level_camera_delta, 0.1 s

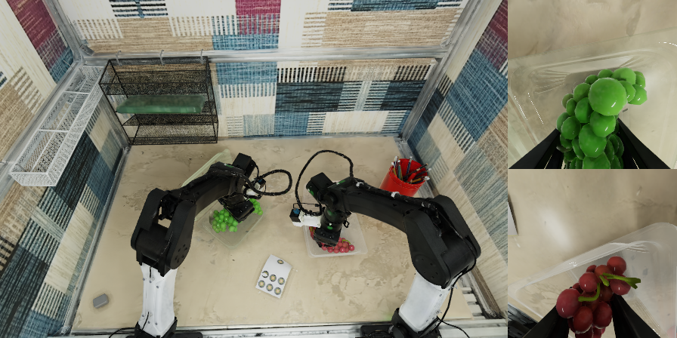R 203 832 395, -3 100 -2, 36 3 93, 47. L -66 824 487, 3 99 16, 67 9 -73, 60. Camera 878, -1 78 63, 100 2 0

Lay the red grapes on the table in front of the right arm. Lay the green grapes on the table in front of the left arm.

R499444497503500502495 L506440493504500498494
